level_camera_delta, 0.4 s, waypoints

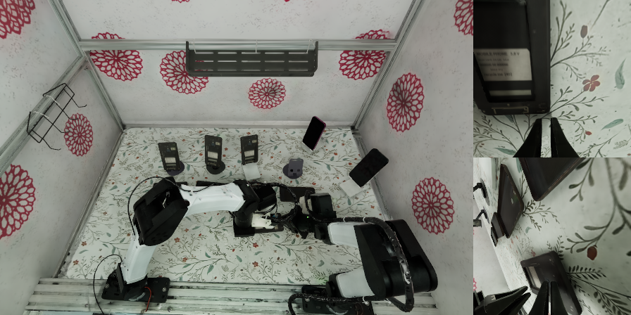R 145 841 388, -64 65 41, 54 76 -36, 1. L 3 844 349, -3 100 -2, 6 -1 -100, 10. Camera 867, -2 78 63, 100 2 0

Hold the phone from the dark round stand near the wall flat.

R500512498501501500499 L511497504502499498499
